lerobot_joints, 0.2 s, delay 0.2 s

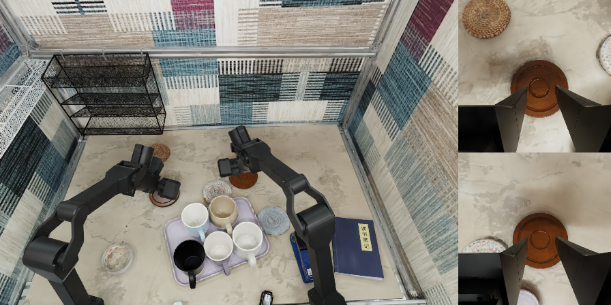R joints 23 122 97 -38 7 13, 481 -118 70, 46 6 -88, 14 -99 1, 37. L joints -16 105 72 -29 2 4, 419 177 68, 43 -16 -89, -35 -94 0, 36. Camera -101 -60 883, 63 -1 -78, -4 -100 -2
{"right_j1.pos": 23.5, "right_j2.pos": 122.4, "right_j3.pos": 97.3, "right_j4.pos": -38.2, "right_j5.pos": 7.4, "right_j6.pos": 13.5, "right_grip.pos": 43, "left_j1.pos": -16.0, "left_j2.pos": 105.0, "left_j3.pos": 72.0, "left_j4.pos": -29.3, "left_j5.pos": 2.2, "left_j6.pos": 3.8, "left_grip.pos": 42}

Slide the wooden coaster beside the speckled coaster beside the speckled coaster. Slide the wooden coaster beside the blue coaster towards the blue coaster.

{"right_j1.pos": 22.9, "right_j2.pos": 125.7, "right_j3.pos": 93.5, "right_j4.pos": -30.7, "right_j5.pos": 6.9, "right_j6.pos": 13.0, "right_grip.pos": 42, "left_j1.pos": -16.2, "left_j2.pos": 109.7, "left_j3.pos": 68.6, "left_j4.pos": -21.0, "left_j5.pos": 1.8, "left_j6.pos": 3.6, "left_grip.pos": 41}
